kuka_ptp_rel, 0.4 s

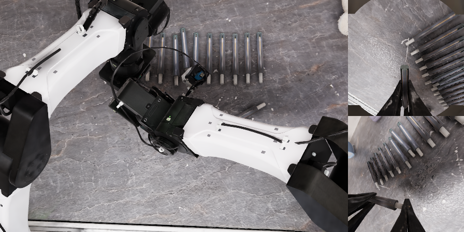R joints 57 114 76 -28 26 92, 303 33 64, 56 6 -83, -52 -74 -41, 0. L joints -32 122 99 -68 -5 -88, 353 100 78, 3 7 -100, 83 -56 -2, 13. Camera 6 13 838, 33 -1 -94, -2 -100 0

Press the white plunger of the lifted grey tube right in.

R: PTP_REL {A1 0.03, A2 -0.06, A3 0.00, A4 -0.06, A5 0.01, A6 0.01}
L: PTP_REL {A1 0.10, A2 -0.10, A3 -0.14, A4 0.07, A5 -0.05, A6 0.11}
L: GRIP(0.5)
